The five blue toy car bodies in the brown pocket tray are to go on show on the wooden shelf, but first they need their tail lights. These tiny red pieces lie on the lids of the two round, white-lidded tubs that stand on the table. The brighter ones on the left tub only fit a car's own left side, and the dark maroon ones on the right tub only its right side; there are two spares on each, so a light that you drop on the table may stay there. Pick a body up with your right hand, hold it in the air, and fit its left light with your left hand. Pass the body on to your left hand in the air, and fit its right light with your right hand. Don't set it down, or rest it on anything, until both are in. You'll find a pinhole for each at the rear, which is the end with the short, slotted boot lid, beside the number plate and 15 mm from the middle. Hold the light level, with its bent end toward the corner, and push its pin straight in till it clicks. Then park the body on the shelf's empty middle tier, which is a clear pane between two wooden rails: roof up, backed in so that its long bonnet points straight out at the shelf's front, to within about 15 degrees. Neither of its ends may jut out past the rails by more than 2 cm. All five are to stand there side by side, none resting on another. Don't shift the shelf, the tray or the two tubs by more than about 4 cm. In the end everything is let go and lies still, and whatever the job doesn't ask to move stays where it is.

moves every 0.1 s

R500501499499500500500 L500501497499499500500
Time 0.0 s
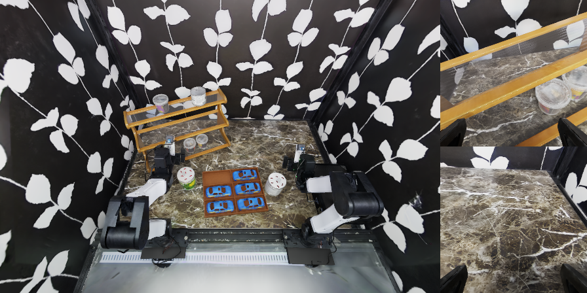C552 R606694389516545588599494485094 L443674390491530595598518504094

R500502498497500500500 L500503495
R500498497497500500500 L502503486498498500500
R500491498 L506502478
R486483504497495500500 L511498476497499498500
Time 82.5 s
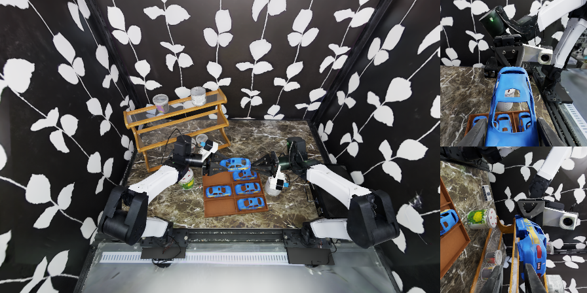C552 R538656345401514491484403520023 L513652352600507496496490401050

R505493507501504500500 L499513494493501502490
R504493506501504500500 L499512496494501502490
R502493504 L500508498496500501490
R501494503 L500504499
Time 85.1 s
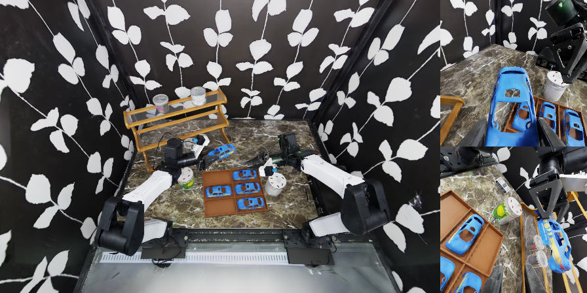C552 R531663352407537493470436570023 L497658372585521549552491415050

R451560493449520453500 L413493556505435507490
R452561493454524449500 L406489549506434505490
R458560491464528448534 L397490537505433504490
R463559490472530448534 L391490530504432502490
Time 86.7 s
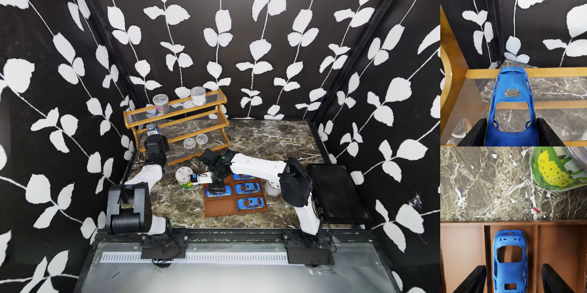C552 R491696345470595498494500600057 L423667398461530587592502540049

R504517495498499496500 L491478509508497501490
R504517494498499496500 L493477507507498502490
R504517495498499496500 L494478506507498502490
R504517495498499496500 L494479505507498502490
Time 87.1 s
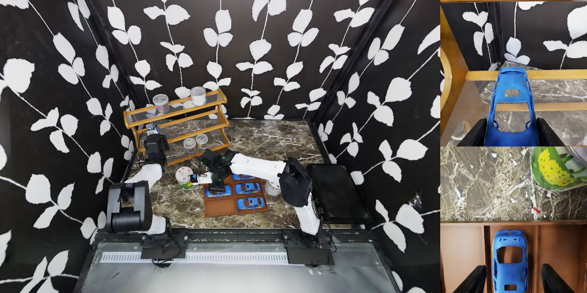C552 R491697345470595498494501600057 L422667399461530587592502540049

R504515496498499496500 L494479505507498501490
R503510497499499497500 L494479505507498501490
R501503498 L494482504506498501490
L496487503504498501490
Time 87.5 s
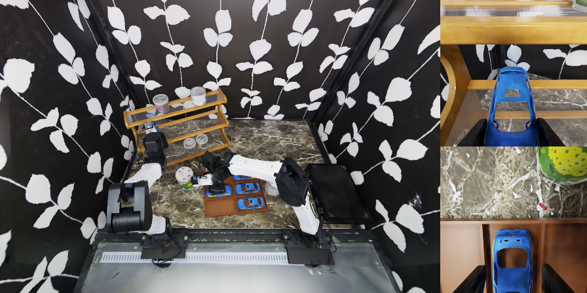C552 R492701345473596496494502600057 L421662400460525588591500541049

L497494501
L498498499
L498500499
L499501499
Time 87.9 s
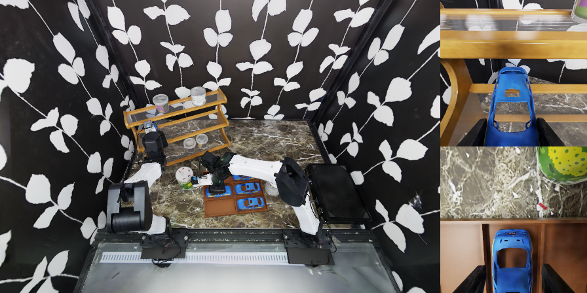C552 R492701345473596496494502600057 L421661400460524588591500542049

hold
hold
hold
hold
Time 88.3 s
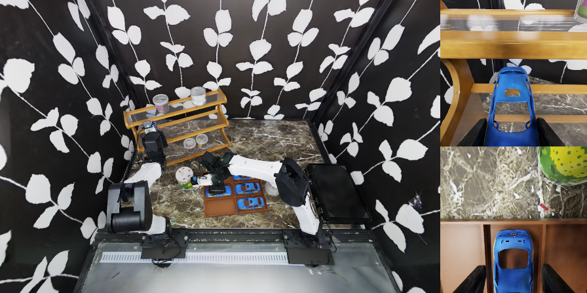C552 R492701344473596496494502600057 L420661400459524588591500542049

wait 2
R500502501 L501502500500501501490
R499505502500500501500 L501504500
R499509502 L501508500
R499514502 L501514500
R498516503 L501519499
R497517504 L502524498
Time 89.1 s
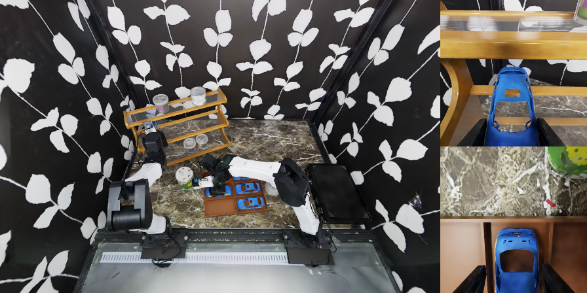C552 R493704344474597496494503600057 L420662401459522588591500542049

R496516504 L502522497
R496515504 L502518497
R497513504500499501500 L501513497
R498511503 L501511497
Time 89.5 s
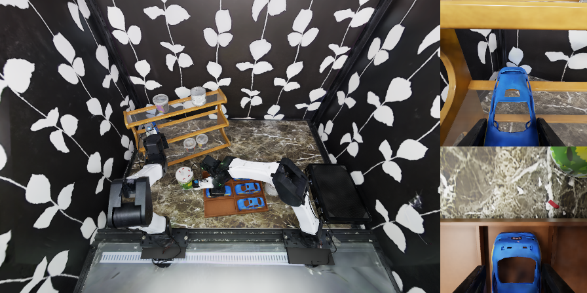C552 R493707344474596496493502600057 L420664401459522588591499542049

R498510502 L501511497
R499507502 L501512497
R499507502 L501513496497501500490
R499507502 L501512497497501500490
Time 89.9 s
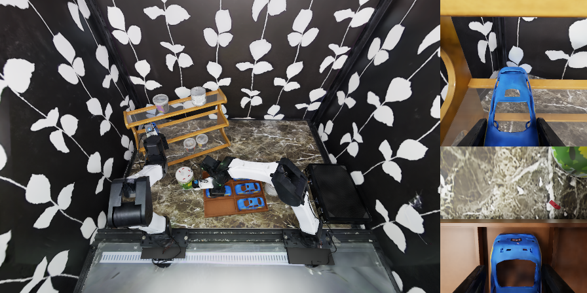C552 R493708344474596496493502600057 L420666400459523588591500542049

R499507502 L501507498
R499506502 L502503500
R499503501
hold
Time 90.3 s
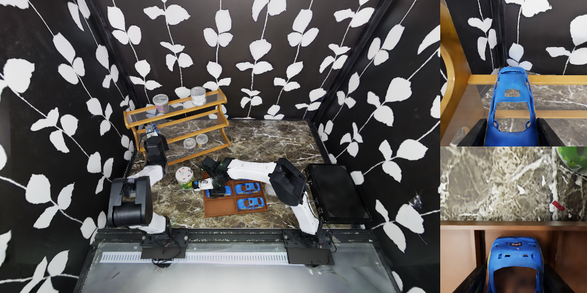C552 R493710344474597496492502600057 L420667400459523588591501542049

R499499500
hold
hold
hold
hold
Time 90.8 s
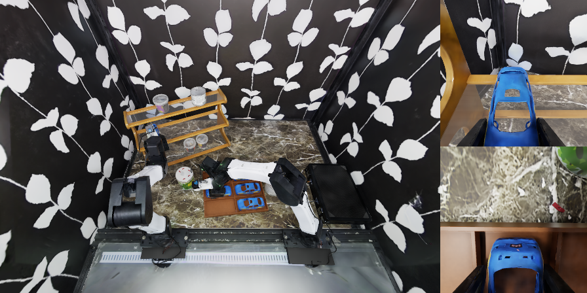C552 R492709344474596496492502600057 L421667400459524588591501542049

R500499500500500500460 L500500500500499500516
R500499500500500500460 L500500500500499500516
R500499500500500500460 L499500500500499500514
R500499500500500500460 L499502499
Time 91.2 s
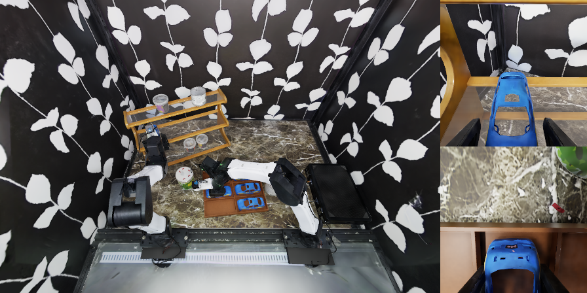C552 R492709344473596496492502600050 L421667400459522589591500542064

R500499500500500500460 L499503499
L499503499
R502498499 L499504497
R503496498499500499490 L500504494497499500500
R504490498 L502503488496499500500
R504484497499500498490 L505502481496498500500
R504475497499501498490 L509497472496498500500
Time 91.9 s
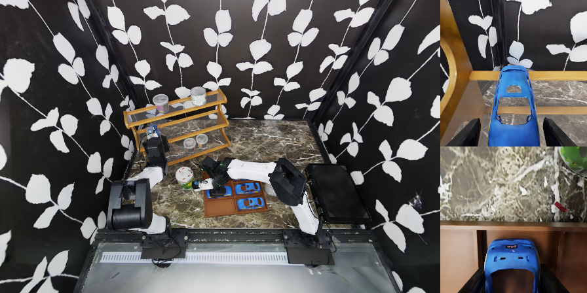C552 R493709343475597494492504600050 L422668397459525588591502542064

R504466498499501498490 L512494467497498500500
R499452500500501501490 L515498459492501504500
R495442502500502504490 L519505453486504507500
R498438504500504509490 L528512458473516521500
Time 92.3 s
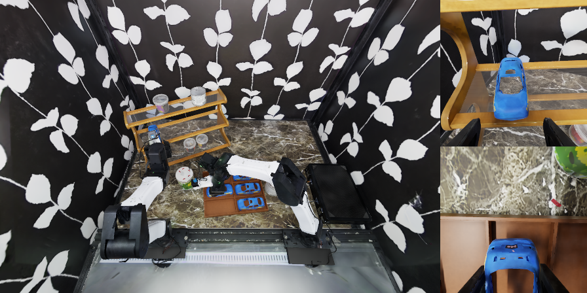C552 R493702343477597492492506599050 L428664386461526588592507539064

R502437505499507513490 L536516465462528534500
R509447504498509514490 L537523476455537542500
R513460502497510514490 L536521483453543545500
R514471500496510513490 L532522483454548543500
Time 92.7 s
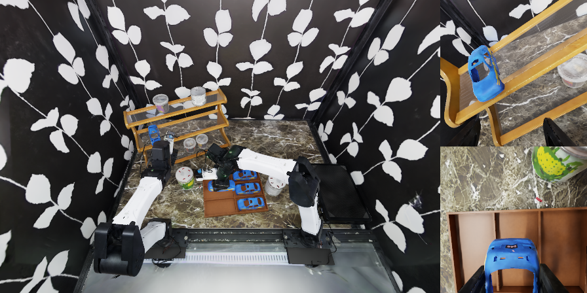C552 R497690344466594491498509600050 L439666382475547585587549498064

R511475501496510514490 L530526480453551542500
R507469504498510517490 L527531475453555538500
R505463506500510520490 L526532471453557534500
R502461506501509521490 L527530466455561528500
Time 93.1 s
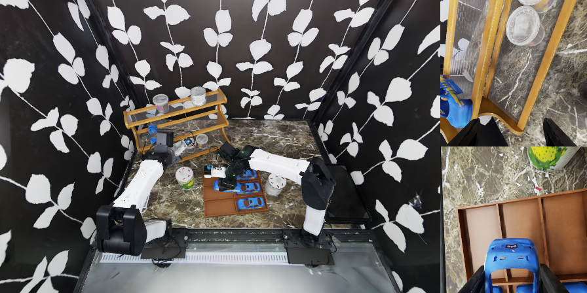C552 R503687344457589489506515599050 L448673380490575566548561438064

R499462506502509521490 L529528462455563522500
R496468504502508521490 L536523455456568513500
R494472503501507520490 L542519450456570505500
R493477502501506518490 L544514451460566498460
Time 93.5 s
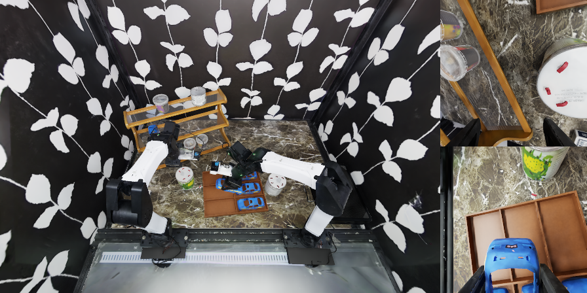C552 R506683344444582491511518598050 L458681374507595531489532406054

R493479502501506517490 L544509454464561493460
R495481501501505513490 L533508464473543492471
R496482502502503510490 L523507474482527493492
R495480504503502509490 L513505477487514495500
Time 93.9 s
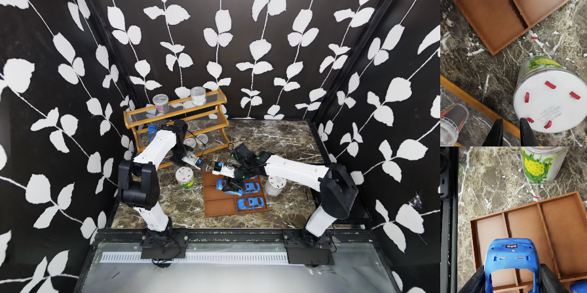C552 R507684343439578491513521597050 L467685369517598505452513413017

R495480505504502508490 L508502480491508496500
R495481504503502507490 L506500483492504497500
R495480504504502506490 L505499483492503497500
R495481504504502506490 L505499483492502497500
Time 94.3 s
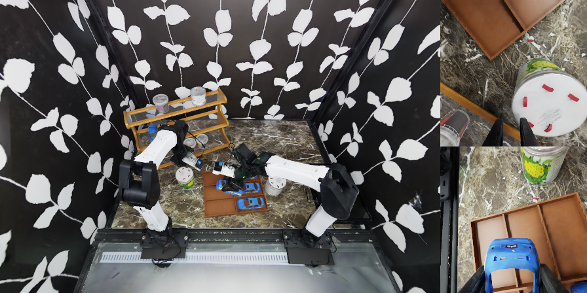C552 R507683343437578491513522597050 L468686368518598504449513415017

R495481504504502506490 L505499483492502497500
R496483504503501505490 L505499483492501497500
R497490503502501503490 L505499483492501497500
R498497502 L504499485493501498500
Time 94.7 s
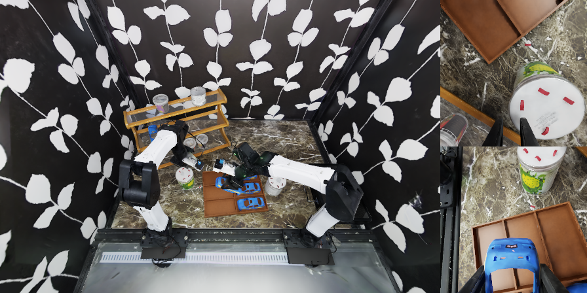C552 R506679343434575494513519597050 L469686366520598501448511415017

R499499502 L503499488495501499500
L501499493497500500500
L500499497
hold
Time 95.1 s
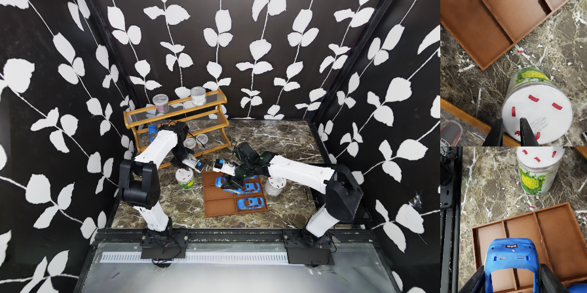C552 R506679343434575494514520597050 L469686364520598497448508415017

hold
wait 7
L500503501499500500500
L499506501
L499510501497500501500
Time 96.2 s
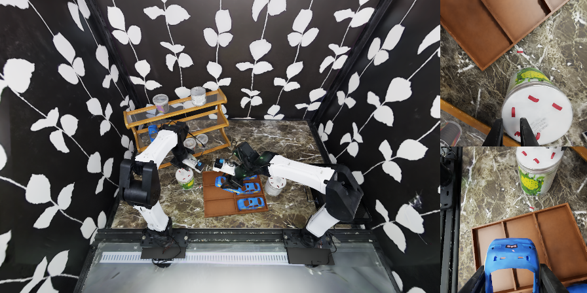C552 R506678344434575495514519597050 L469686364520598496448508415017

L499512501496501501500
L499511501496501501500
L499508501
L499504501
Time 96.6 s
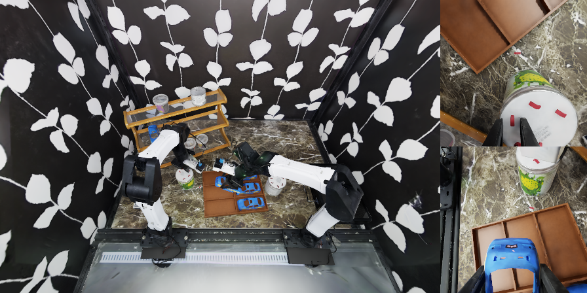C552 R505678344434574495514519597050 L469689364520598492448503415017

hold
hold
hold
hold
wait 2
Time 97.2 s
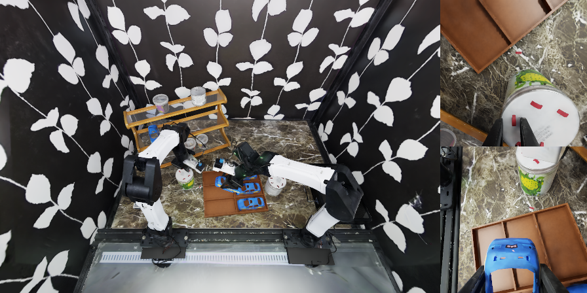C552 R505678344433574495514519597050 L469689364520598493447504415017

hold
hold
L499501499
L500501499
L499501498
L499501498
L500497500501500499500
L501493501503500499500
L501493501503500499500
L502493501503500499500
L501493501503500499500
L501493501503500499500
L501496501502500499500
L501498501501500499500
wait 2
L501498500
L501498500
L501498500
L501498500
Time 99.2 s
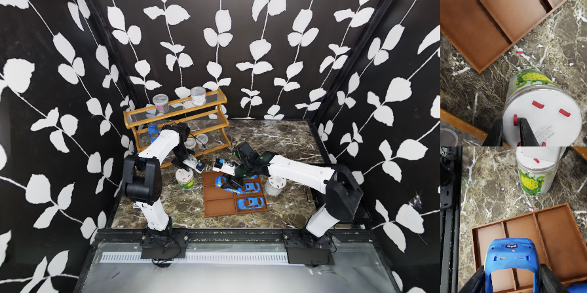C552 R506679344434575495514519597050 L469689365520598493446505416017

L501498500
L501498500
L501498500
L501498500
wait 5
L498501499498499501500
L496501497496499502500
L496502497496499502500
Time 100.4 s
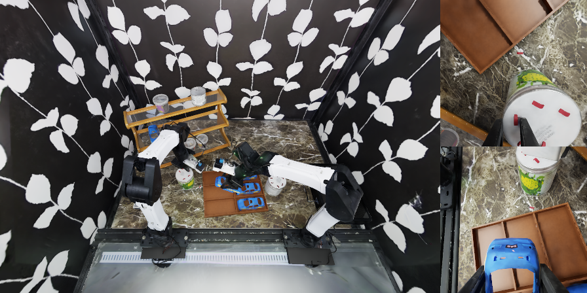C552 R506679344434575495514519597050 L470689364520598493447505416017

L495503496495498503500
L496504498496498503500
L496505498496499503500
L496505499496499503500
L496505499496499503500
L496505499496499503500
L496505499496499503500
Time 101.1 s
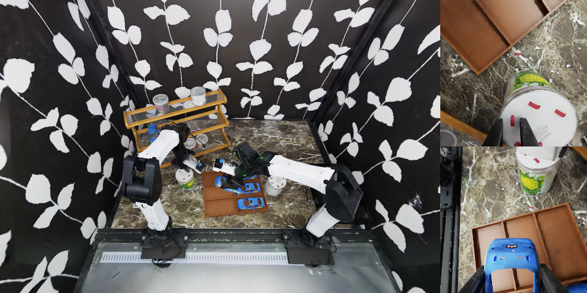C552 R506679344434575495514519597050 L469689363520598492446504416017

L496505500496499503500
L496504500497499502500
L497502500
L497501500
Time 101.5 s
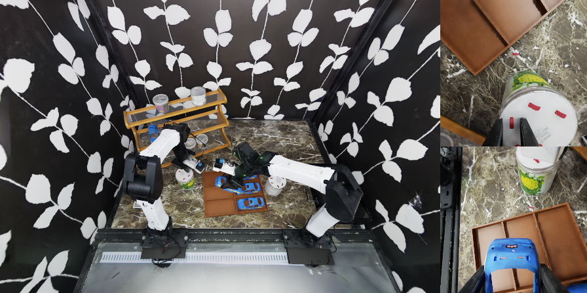C552 R506679344434575495514519597050 L469690363519598489447501416017

L497501500
L498501500
hold
hold
hold
L499502500
L499502500
L500502500
L500502500
L500502500
L500502500
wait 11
L500501500
L500500500
L500500500500500500495
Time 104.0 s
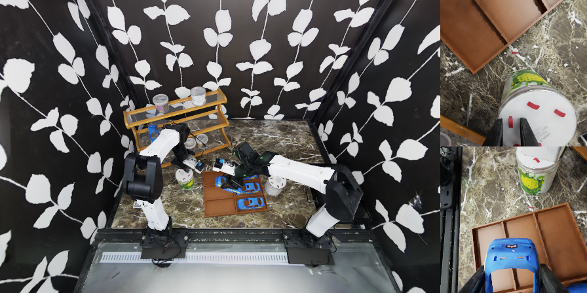C552 R506679344434575495514519597050 L469690364519598489447501415016

L500500500500500500495
L500500499500500500495
L500500498499500500495
L500500498499500500495
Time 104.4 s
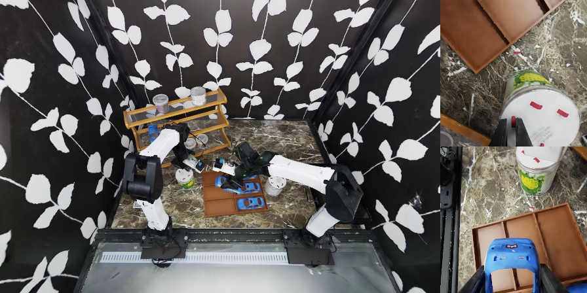C552 R506679344434575495514519597050 L469690364519598490447502415006

L499500497499500501495
L499500497
L499500497
L499500497
L499500497
L499496498501500500500
L500492498502500500500
L499490495501500500500
L499488492500500500500
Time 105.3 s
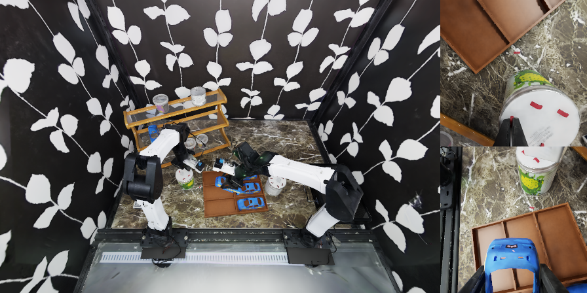C552 R506679344434575495514519597050 L469690364519598490447502415002

L501481493497488498500
L503474494494475495500
L504474494488457490500
L506476497485443486500
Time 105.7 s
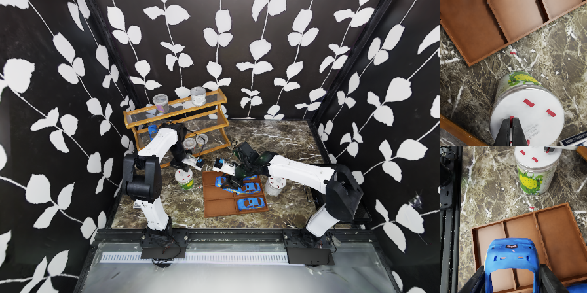C552 R506679344434575495514519597050 L466688362522597486471493405002

L517477495478436482500
L528476492473434479500
L544473486466437476500
L552469483460439474500
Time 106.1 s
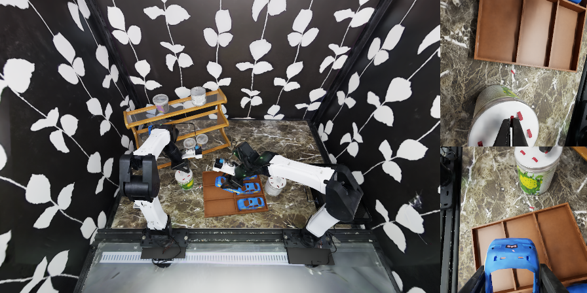C552 R506679344434575495514519597050 L470686361544588483529468410002

L556463483455443475500
L556459484451445476500
L553456487446448477500
L551455490443450478500
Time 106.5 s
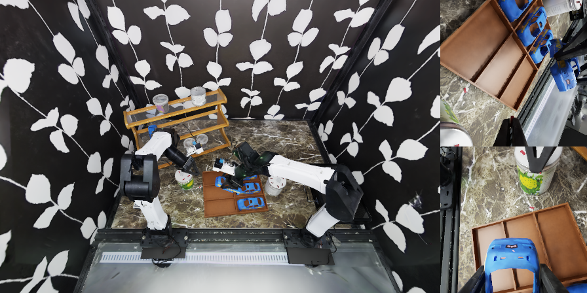C552 R506679344434575495514519597050 L481682355569569476558429461002

L549465493454462482500
L547477494466474486500
L541483496483486489500
L533484499494492490500
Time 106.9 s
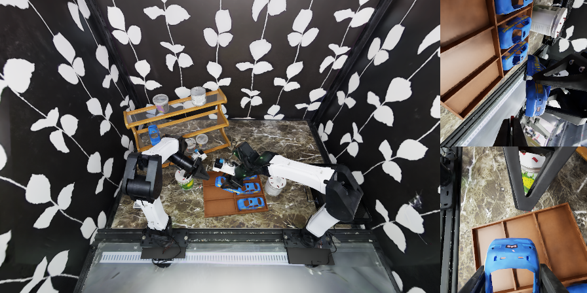C552 R506679344434575495514519597050 L492683349579554470558419506002

L523481504502494491500
L517478505505496491500
L512476506507497491500
L510476506507498491500
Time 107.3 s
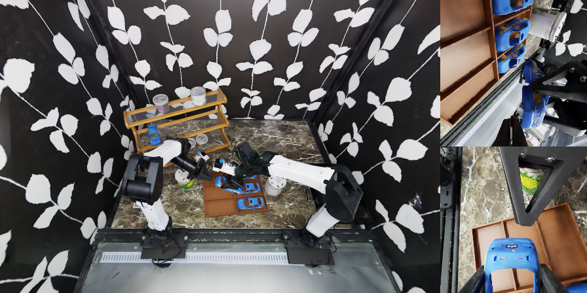C552 R506679344434575495514519597050 L495684349580553471558419511002

L509477505507499492500
L509477504507499492500
L508477504507500492500
L508477504507500492500
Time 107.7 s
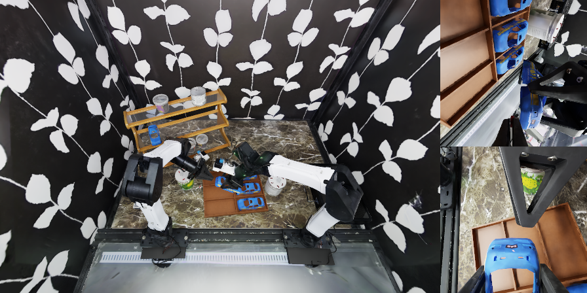C552 R506679344434575495514519597050 L496682349581552473556418510002

L507479504506500493500
L505484504505500494500
L503490504503500496500
L502496503
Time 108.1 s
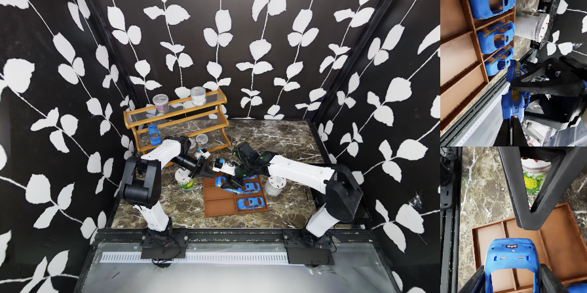C552 R506679344434575495514519597050 L498678350584549475552415507002

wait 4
R498498501501500502490 L500500500
R495496502501500503490 L502499500500500499500
R492493504502500505490 L503498500
R489490506503500506490 L504497501500500497500
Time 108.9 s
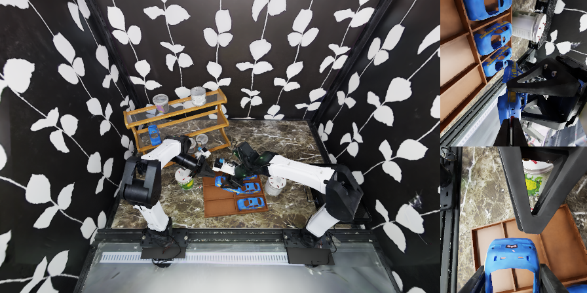C552 R505678344433574495514519597050 L498677350584548475550414506002

R488489506503500507490 L504498501
R487488506503500508490 L503499502500499499500
R488489504502500507490 L502501502
R488488504502499508490 L502501501
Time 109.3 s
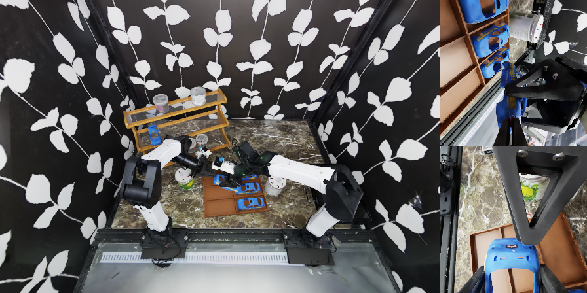C552 R504677345431572497514518597050 L499677351585547476549413505002

R491492502501500505490 L502501500499500501500
R493494502501500504490 L502502500
R493494502501500504490 L502502500
R493494502501499504490 L501502500
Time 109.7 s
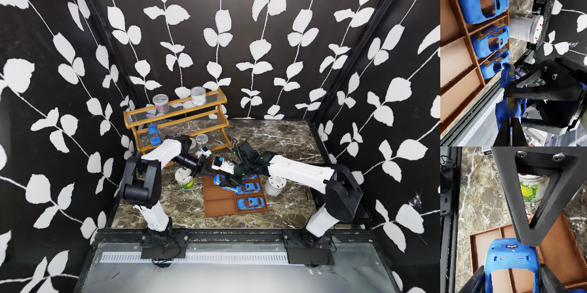C552 R504677345431572497515518597050 L499677351585547476549413505002

R493494502502499504490 L501502499
R493494502502499504490 L501502499
R493494502502499504490 L501502499
R493494502502499504490 L501502499
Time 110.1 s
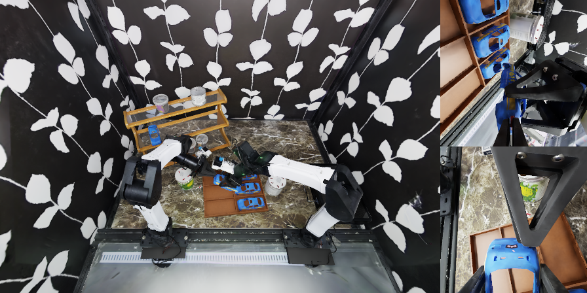C552 R504677345431572497515518597050 L499677351585547476550413505002

R493494502502499504490
R493494502502499504490
R493494502501499504490
R495495502501500503490
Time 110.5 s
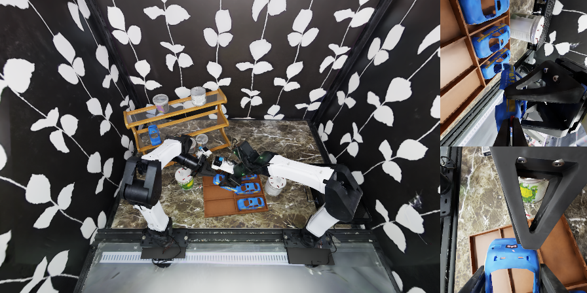C552 R503677346430572497515518597050 L499677351585547476550414505002

R495494502501500503490
R496494502501500503490
R496494502502500503490
R496494502502500503490
R496495502502500503490
R496495503502500503490
R497495503502500503490
R497495502502500503490
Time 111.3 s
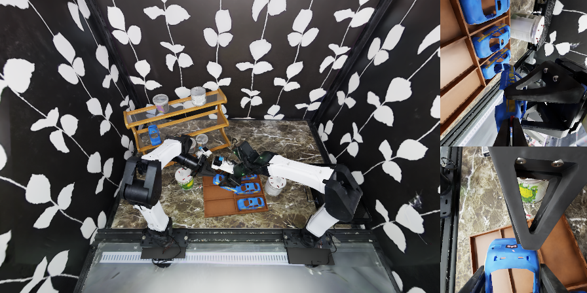C552 R503677346430571497515519597050 L499677351585548476550414505002

R496495502502499503490
R497495502
R497495502
R497495502
R497495501
R497496501 L500501499500500501511
R498497501501500501490 L500501499500500501511
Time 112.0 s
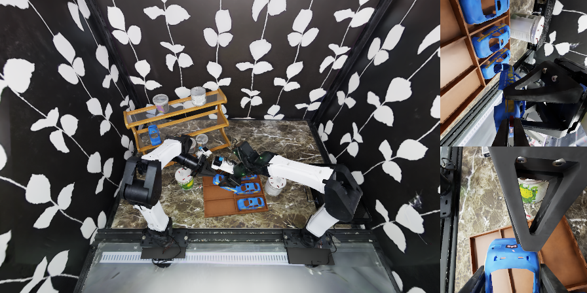C552 R503677346430571497515519597050 L499677351585547476549413506008

R499498501 L500502499500500501508
R501499500501500499490 L498504498500501503500
R505502498500500497490 L497505498500501504500
R509505497499500495490 L495506497500501504500
R509505497499500495490 L495505497499501504505
R509505496499500495490 L494505496499501503505
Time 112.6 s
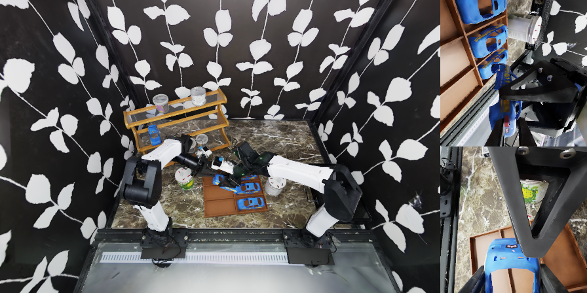C552 R503677346430571497515519597050 L500676351586546476548413506015

R509504496499499495490 L494505496499501504500
R509504496499499495490 L494506497500501504500
R509504496499499495490 L494506497499500504500
R508504495499500495490 L494506497499500504500
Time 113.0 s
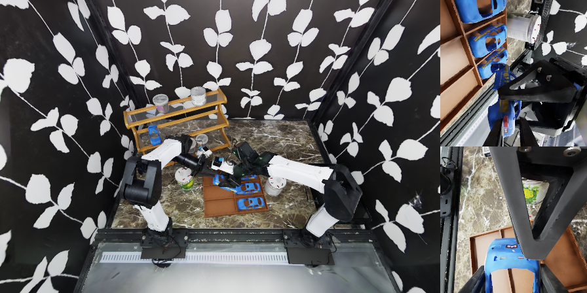C552 R503677345430571497514518597050 L500676351586546476548413506016

R508504495498500495490 L494506497500500504500
R508504496498500495490 L494506497500500504500
R509504496498501495490 L495506498500500503500
R508504497498501495490 L495505499500500503500
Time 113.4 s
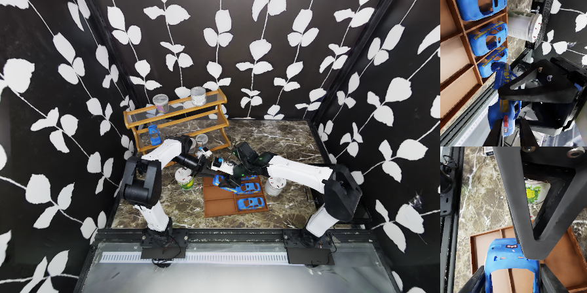C552 R503678345430571496512518598050 L500676350585546475549413507016

R508504497498501495490 L495505499500500503500
R508504498498502496490 L496505500501500503500
R508504499498502496490 L496505501501500503500
R508504500498502497490 L496505501501500503500
